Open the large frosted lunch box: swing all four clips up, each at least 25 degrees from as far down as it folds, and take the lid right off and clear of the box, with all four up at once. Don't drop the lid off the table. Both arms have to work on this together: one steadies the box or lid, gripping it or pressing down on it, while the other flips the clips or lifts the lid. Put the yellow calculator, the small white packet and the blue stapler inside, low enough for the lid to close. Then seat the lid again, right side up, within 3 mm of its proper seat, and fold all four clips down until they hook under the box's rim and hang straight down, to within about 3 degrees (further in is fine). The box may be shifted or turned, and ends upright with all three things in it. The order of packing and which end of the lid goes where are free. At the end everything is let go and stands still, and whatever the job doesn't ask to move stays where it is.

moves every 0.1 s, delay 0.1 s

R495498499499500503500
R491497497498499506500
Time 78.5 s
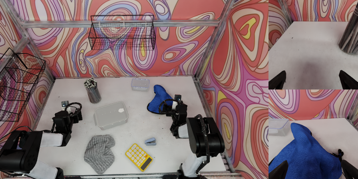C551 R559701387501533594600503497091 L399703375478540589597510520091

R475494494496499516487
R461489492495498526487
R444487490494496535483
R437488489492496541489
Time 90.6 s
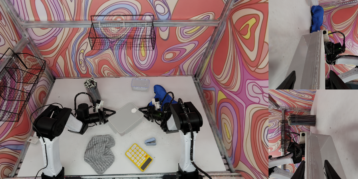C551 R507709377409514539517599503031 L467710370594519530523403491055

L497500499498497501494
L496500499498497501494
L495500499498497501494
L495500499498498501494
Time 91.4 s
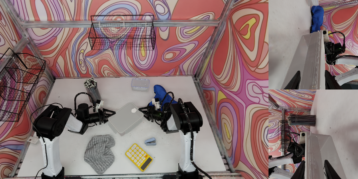C551 R507709377409514539517599503031 L467710370594519530523403491038

L497500498498498501494
L497500498499498501494
L498499499499499500494
L498499499499499500494
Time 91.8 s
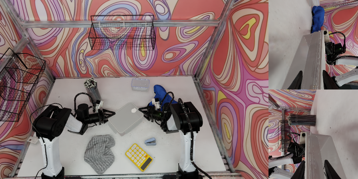C551 R507709377409514539517599503031 L467710370593520531524403492033

L499499500499499500495
L499499500500499500495
L499499501500500500507
hold
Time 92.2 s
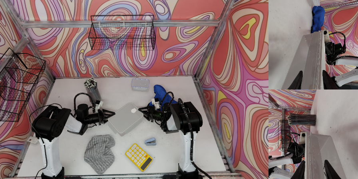C551 R506709377409514539517599503031 L467710370593520531524403492032

hold
R500501500502500497500
R501503500504500494500 L500500501
R502503501508500489500
R503502502512500484500
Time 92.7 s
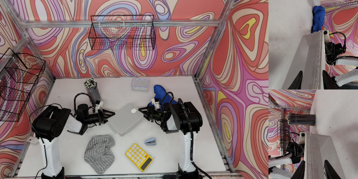C551 R506709377409515539519598506031 L467710370593521531524403493032

R503501502514501481500
R504501502516501479500
R504500503517501479500 L500500501
R505500503518501478500
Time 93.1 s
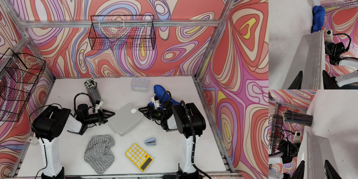C551 R507709377412524541535592520033 L467710370593521531524403493032

R504499502516501480500
R503499501515501481500
R502499501511501486500 L500501501503500502500
R502499499507501490500 L500501502506500505500
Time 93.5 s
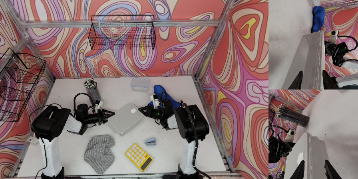C551 R508708378417531547549581533031 L466710370593521531524403493032

R500500497503500494500 L500502502511500509500
R500500496500500496500 L499502502515499513500
R500501496499500497500 L499502502518499517500
R500502496498500498500 L499504502520499519500
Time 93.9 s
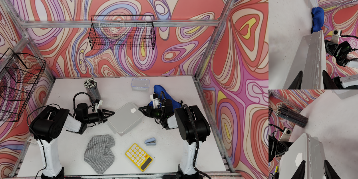C551 R508707379418532548551577537030 L466708371592523533530406482033

R500503495498500498507 L497506502520498520500
R500504495497500498500 L497508502520498521500
R500505495497500498500 L498511500518498520500
R499506495496500499500 L498512500517497519500
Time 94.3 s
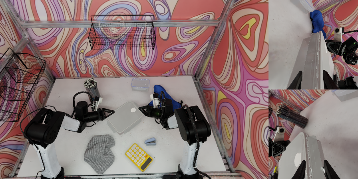C551 R508706379419532549553576537029 L466705372588528538541416464034

R499507495496500499500 L498515499512497516507
R499507496497500499500 L498516498508497513500
R500505496496504500514 L497516497502497509514
R502503496496508500514 L496516497498497506507
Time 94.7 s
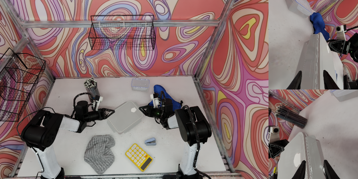C551 R509707379420534550555576535034 L465705373585531543549425456039

R501500496493506505512 L498512496491498499505
R502492500492504511500 L501507494487500493500
R500492502489502516500 L504507492481501487500
R499491502487501520500 L505507491478502483500
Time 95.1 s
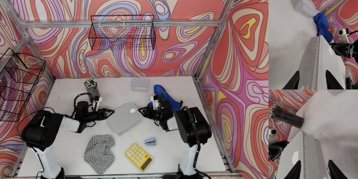C551 R508709377422536550553581524045 L464706373585532543549421463043

R498493502487500521500 L506509491477503482500
R499493502488500520500 L507508491478503482500
R500492503493499515500 L507504492484503487500
R501490504498499511500 L506501494490503491500
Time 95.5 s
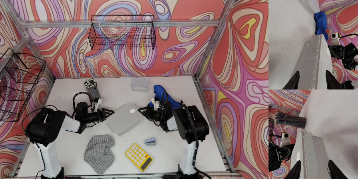C551 R507710376417532547540591509045 L465709372589527538536409481043

R502489505501499507500 L505500495495503495500
R502489505503499506500 L505501495497503496500
R502489505504499505500 L504502495497503497500
R502489505505499504500 L504503495498503498500
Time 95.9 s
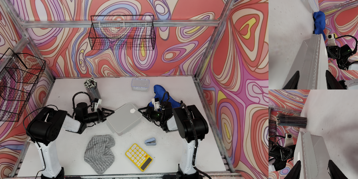C551 R507710376416530546537593506045 L465708371590525537533407483043

R502490505505499503500 L504504496498503499500
R501490505505499502500 L503504497
R500492504504499502500 L502502498
R499494504503500501500
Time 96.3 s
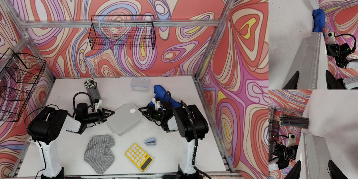C551 R508709376415527546534593509045 L466709370591525534531406484043

R499496503
R500497503
R500499502
hold
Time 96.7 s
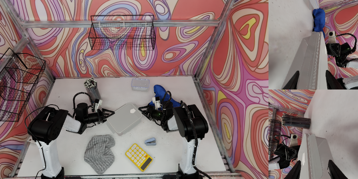C551 R508708377415526546534594510045 L466709370591525534531406484043

hold
hold
R499500500500502501500 L498501500499501499500
R498499500500503502500 L497501500497503499500
R496500498500505503500 L496501500497504499500
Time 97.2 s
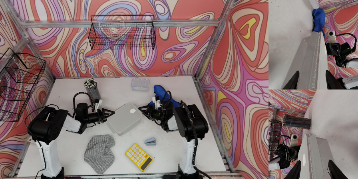C551 R508707378415524547533594511045 L466708370591524533530406484043

R495504495499507504500 L495503500496504499500
R493507492498506503500 L495504499496503499495
R494507493498505503500 L497505498497501500495
R497502496499504502495 L499505497497501500494
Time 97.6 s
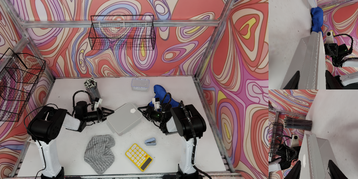C551 R506708377417522550530595509045 L465708371593523530528405485040

R498499497499503501495 L500505497498500501494
R497500496499502500494 L500505497498500501494
R497502495499502500494 L500505497498500501494
R497501495499501499494 L499505498500500502494
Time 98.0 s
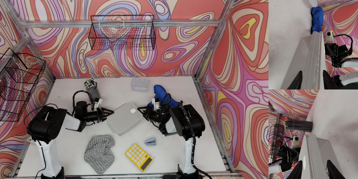C551 R505707377417521552530595508037 L465708371593523530528405485032

R499501496499501499494 L499505499502500504494
R500503496501501497494 L498505499507499508494
R501504496502501496494 L498504500512499511495
R501504496505501491494 L497501501517499515507
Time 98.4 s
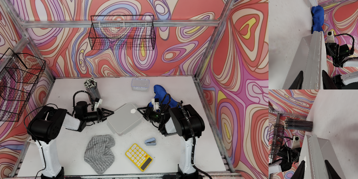C551 R505708377417521552530595509029 L465708371592525529531407481031

R501503496508501486494 L497499501520499518500
R501501495512499481494 L498499500522500519500
R500501494513497478494 L498499500522502519500
R500503493513494476494 L499500499522504520500
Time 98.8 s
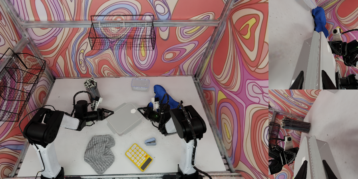C551 R506707377421527555542589518022 L464707372588532534544418463029

R499504493513491475494 L499499498522505520507
R499504494512488474494 L499499499521506521500
R500504494511487473494 L499498500521507521500
R501503494510486472494 L499497500520507522507
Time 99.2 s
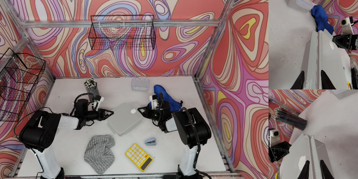C551 R506706378423536553558575534014 L464706372585539536553437444027

R502503493509486471495 L498496500521507523500
R502501494508487471495 L498496500521506523500
R503500494508488471495 L497496501521505523507
R503501493508490472495 L498495501519504521500
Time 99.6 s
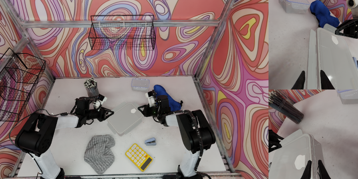C551 R506703379427549548568555548009 L464705372579548539559460430024

R503503492507492474495 L498496500518503519500
R504505491505495479495 L499496499513502514507
R503506491503497484495 L500496499510501510500
R504507491501498488507 L500497498506501507500
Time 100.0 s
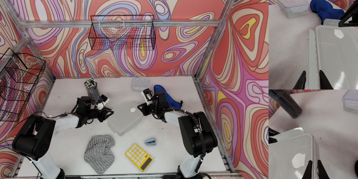C551 R505702379433556548573539557007 L464705373573553543561479423021

R504508492499499491500 L499497498503500504507
R503508492498499493500 L499498497502500503500
R503507492497500494500 L499498497
R503507491497500495500 L499498497501499502507
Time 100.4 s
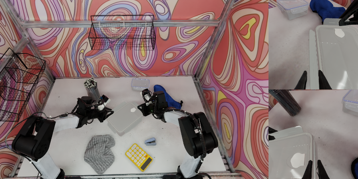C551 R505702379435558548574534559007 L464705373572553544560483422018

R503506492497500497500 L499498497
R502505493497500498500 L500498497
R501503496 L500499497500500500507
R501502497 L500500498
